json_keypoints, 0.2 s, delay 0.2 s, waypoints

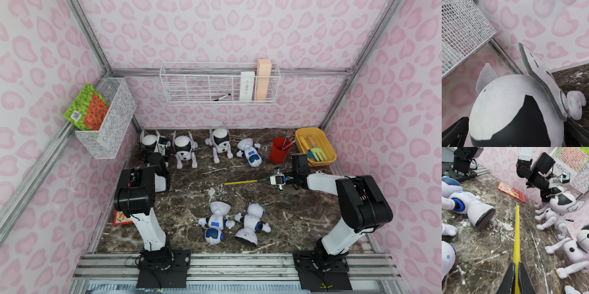R 287 -90 131, -1 98 -19, 87 10 48, 6. L 461 425 152, 88 47 -7, 35 -73 -59, 97. Camera -116 70 884, 62 2 -79, 1 -100 -1
{"right": {"points": [288.7, -208.2, 153.2, 276.1, -91.7, 124.4, 298.4, -89.1, 136.8]}, "left": {"points": [355.5, 368.3, 159.8, 481.2, 382.5, 117.4, 440.4, 467.8, 185.9]}}

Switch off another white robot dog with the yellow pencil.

{"right": {"points": [289.0, -208.0, 154.5, 278.7, -91.3, 126.6, 296.0, -89.2, 136.4]}, "left": {"points": [356.9, 371.1, 154.9, 481.3, 386.1, 109.0, 441.8, 471.4, 178.4]}}
